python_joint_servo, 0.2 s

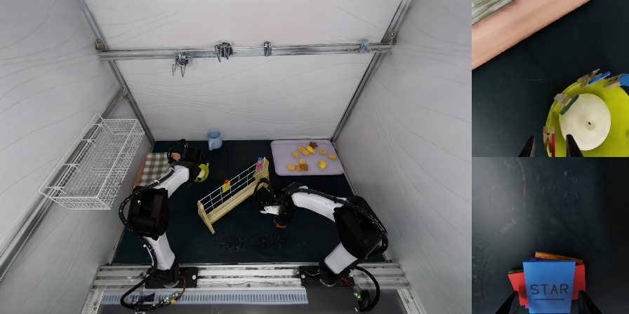R joints 33 94 55 -51 0 -39, 222 -163 27, 0 -1 -100, 95 -31 0, 46. L joints -11 105 74 -33 -21 -64, 432 283 87, 46 27 -85, 79 -56 25, 24. Camera -121 33 895, 64 1 -77, -1 -100 -2
right.servo_j([0.568, 1.644, 0.956, -0.896, 0.007, -0.681])
right.gripper.move(0.046)
left.servo_j([-0.199, 1.833, 1.289, -0.578, -0.360, -1.124])
left.gripper.move(0.024)

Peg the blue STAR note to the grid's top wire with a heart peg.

right.servo_j([0.568, 1.644, 0.955, -0.894, 0.007, -0.681])
left.gripper.move(0.000)
